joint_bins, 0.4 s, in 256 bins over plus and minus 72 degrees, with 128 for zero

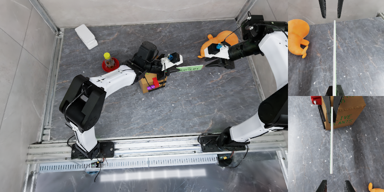R joints -6 98 87 -77 -40 -99, 329 -233 209, 10 64 -76, 99 0 13, 25. L joints -38 112 72 6 44 32, 329 -104 163, 4 -92 -39, -99 0 -11, 3. Camera -21 53 804, 34 0 -94, -5 -100 -2

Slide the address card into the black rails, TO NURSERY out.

128 128 128 128 128 128 64 128 128 128 128 128 128 0
